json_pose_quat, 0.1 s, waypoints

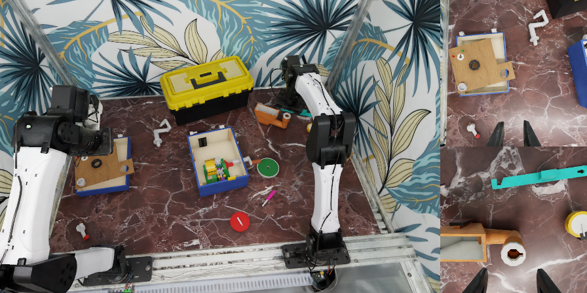R 506 -311 117, 24 -12 -96, -50 -86 -2, 50. L 272 285 304, 47 1 -88, 0 -100 -1, 22. Camera -139 -7 882, 55 -3 -84, -8 -100 -1
{"right": {"position": [0.506, -0.311, 0.117], "rotation": [0.025, 0.956, -0.260, 0.135], "gripper": 0.050}, "left": {"position": [0.272, 0.285, 0.304], "rotation": [0.006, -0.970, -0.001, -0.243], "gripper": 0.022}}

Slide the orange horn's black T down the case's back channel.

{"right": {"position": [0.507, -0.311, 0.097], "rotation": [0.025, 0.957, -0.258, 0.132]}, "left": {"rotation": [0.006, -0.970, 0.001, -0.244], "gripper": 0.021}}
